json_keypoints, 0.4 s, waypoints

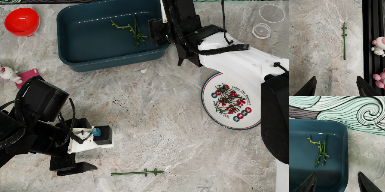R 531 -51 139, 78 22 -59, 28 -96 1, 69. L 160 123 122, 3 -53 -85, -100 -5 0, 69. Camera 6 -7 716, 45 2 -89, 1 -100 -1
{"right": {"points": [437.7, -77.3, 210.2, 518.4, -8.3, 138.6, 543.2, -93.9, 139.6]}, "left": {"points": [157.0, 187.4, 223.3, 115.6, 121.0, 121.9, 204.5, 125.8, 121.6]}}

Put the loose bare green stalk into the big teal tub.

{"right": {"points": [438.4, -77.9, 210.8, 517.9, -8.3, 138.5, 543.6, -93.9, 139.7]}, "left": {"points": [155.2, 187.1, 230.9, 111.8, 119.0, 131.4, 201.7, 122.5, 130.4]}}
